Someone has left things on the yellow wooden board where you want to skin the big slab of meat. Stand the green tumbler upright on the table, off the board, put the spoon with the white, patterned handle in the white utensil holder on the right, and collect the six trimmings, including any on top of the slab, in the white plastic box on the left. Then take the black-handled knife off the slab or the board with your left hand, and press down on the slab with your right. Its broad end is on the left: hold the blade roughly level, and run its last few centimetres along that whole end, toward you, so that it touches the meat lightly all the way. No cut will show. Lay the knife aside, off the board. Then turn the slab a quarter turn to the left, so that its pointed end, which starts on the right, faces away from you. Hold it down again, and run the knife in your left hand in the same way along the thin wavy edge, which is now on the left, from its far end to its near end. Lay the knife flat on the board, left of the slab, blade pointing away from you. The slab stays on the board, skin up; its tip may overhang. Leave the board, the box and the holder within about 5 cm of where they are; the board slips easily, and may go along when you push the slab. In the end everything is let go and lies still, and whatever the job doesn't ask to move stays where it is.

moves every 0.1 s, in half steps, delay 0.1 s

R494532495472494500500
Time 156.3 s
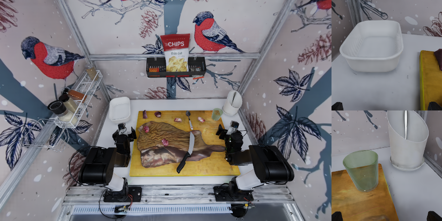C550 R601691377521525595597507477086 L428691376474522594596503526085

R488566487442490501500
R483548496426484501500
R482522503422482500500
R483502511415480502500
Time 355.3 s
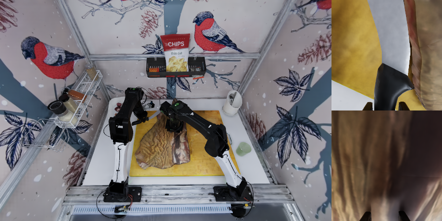C550 R511690365498600500598502481027 L458694392513599493564486424024

R504530493490500494500 L492502475496504505490
R504530493490500494500 L493508468492504506490
R504530493491500495500 L491504458492504506490
R504530493491500495500 L487500447491506508490
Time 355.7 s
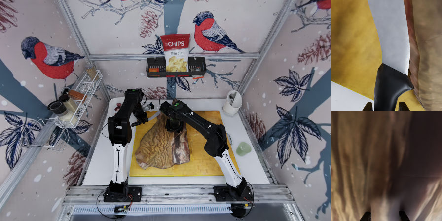C550 R511690365498600500598502481027 L458694389513599494564487424024

R504530493491500495500 L487496434487506510490
R504530493491500495500 L487496434487506512490
R504530493491500495500 L489502436488508511490
R504530493492500494500 L489506436488508514490
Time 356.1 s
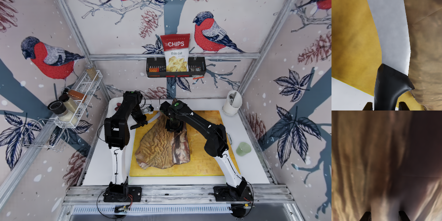C550 R511690365498600500598502481027 L457693382512599492564486424024

R505530494492500494500 L490508431488508514490
R505530494492500494500 L494508430487508515490
R504530493491500495500 L498508428486508514490
R504530493491500495500 L498508431486508514490
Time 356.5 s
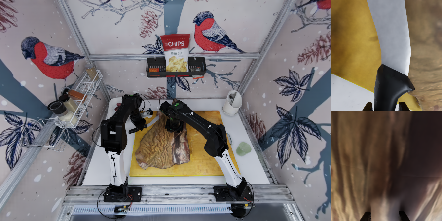C550 R511690365498600500598502481027 L456692373510599490563486424024

R504530493491500495500 L494510432486508514490
R504530493491500495500 L490510431486508514490
R504530493492500494500 L483510431486508514490
R505530494492500494500 L475510427484508516490
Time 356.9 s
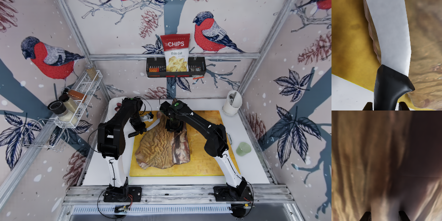C550 R511690365498600500598502481027 L457692367509599490562487423024

R505530494492500494500 L469510425481508516490
R504530493491500495500 L465510426481510516490
R504530493491500495500 L461510428481510516490
R504530493491500495500 L460510427481510516490
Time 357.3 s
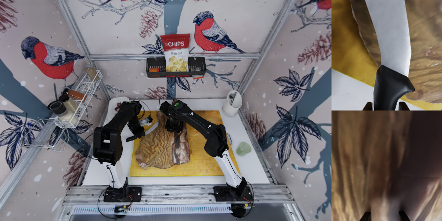C550 R511690365498600500598502481027 L454693359507599488562487422025

R504530493491500495500 L457510427481510516490
R504530493492500494500 L453510429481510516490
R504530493492500494500 L450510432481510516490
R505530494492500494500 L450510435483510514490
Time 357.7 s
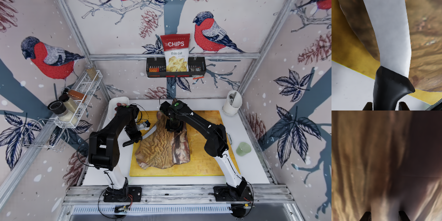C550 R511690365498600500598502481027 L451693352505599486561486422024

R504530493491500495500 L449510436481510516490
R504530493491500495500 L448510438483512517490
R504530493491500495500 L448510438483512517490
R504530493491500495500 L449508436481512516490
